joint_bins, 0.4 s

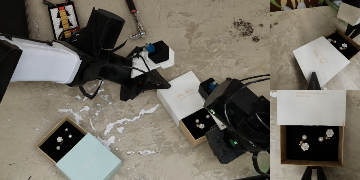R joints 43 39 16 -45 10 22, 127 -219 29, 36 12 -92, 33 -94 0, 11. L joints -45 126 73 7 48 39, 260 -136 48, -22 -85 -48, -97 26 -1, 0. Camera -120 4 725, 49 -10 -87, -20 -98 0

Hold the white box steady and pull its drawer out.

128 127 128 127 128 129 25 128 128 128 128 128 129 0
